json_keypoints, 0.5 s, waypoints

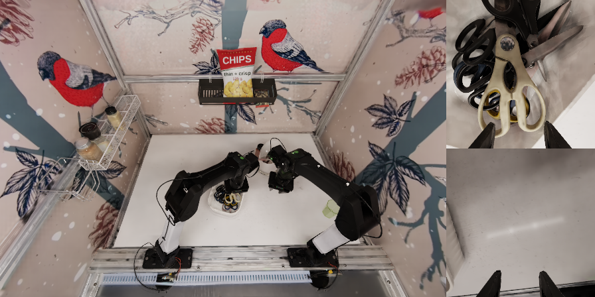R 251 -171 128, 1 8 -100, -30 -95 -8, 34. L 257 15 97, 3 3 -100, 15 -99 -2, 44. Camera -148 70 883, 65 0 -76, -1 -100 0
{"right": {"points": [249.2, -180.2, 247.3, 258.6, -145.0, 129.8, 242.5, -196.7, 125.6]}, "left": {"points": [253.9, 11.2, 216.8, 262.1, -17.1, 96.1, 252.8, 46.5, 97.7]}}

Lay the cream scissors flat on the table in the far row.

{"right": {"points": [250.2, -181.5, 248.3, 259.6, -145.9, 131.0, 243.9, -197.3, 126.5]}, "left": {"points": [249.0, 10.2, 214.8, 251.4, -13.2, 92.9, 241.9, 49.1, 97.2]}}
